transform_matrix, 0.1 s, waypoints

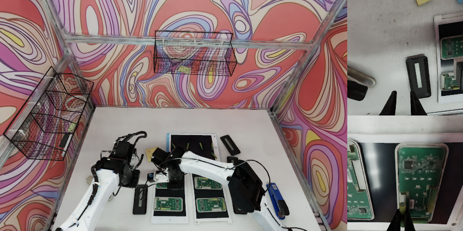R 253 76 35, 1 1 -100, 100 -3 1, 7. L 239 262 119, 23 -4 -97, -17 -99 0, 17. Camera -87 114 894, 66 -4 -75, -3 -100 3
right matrix: 0.026 1.000 0.006 0.253 1.000 -0.026 0.006 0.076 0.006 0.006 -1.000 0.035; gripper: 0.007
left matrix: 0.958 -0.171 0.232 0.239 -0.166 -0.985 -0.040 0.262 0.236 0.000 -0.972 0.119; gripper: 0.017

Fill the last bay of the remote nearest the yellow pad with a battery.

right matrix: 0.024 1.000 0.006 0.253 1.000 -0.024 0.009 0.077 0.009 0.006 -1.000 0.029; gripper: 0.000
left matrix: 0.956 -0.176 0.234 0.239 -0.172 -0.984 -0.040 0.262 0.237 -0.002 -0.972 0.119
